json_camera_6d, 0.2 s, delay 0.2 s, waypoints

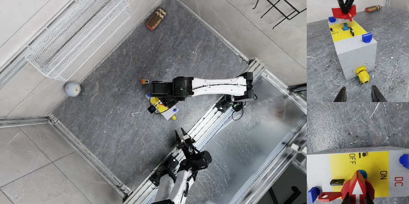R 54 -5 767, -19 25 95, -63 -77 8, 18. L 145 164 811, -38 -87 33, 93 -37 9, 32. Camera 928, 0 -7 -100
{"right": {"position": [0.054, -0.005, 0.767], "rotation": [-0.751, 0.585, -0.305, -0.632, -0.772, 0.076], "gripper": 0.018}, "left": {"position": [0.145, 0.164, 0.811], "rotation": [-0.042, -0.339, -0.940, 0.926, -0.366, 0.091], "gripper": 0.032}}

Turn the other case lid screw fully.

{"right": {"position": [0.045, -0.005, 0.768], "rotation": [-0.760, 0.573, -0.308, -0.619, -0.783, 0.069], "gripper": 0.000}, "left": {"position": [0.134, 0.167, 0.802], "rotation": [-0.081, -0.254, -0.964, 0.902, -0.429, 0.037], "gripper": 0.032}}
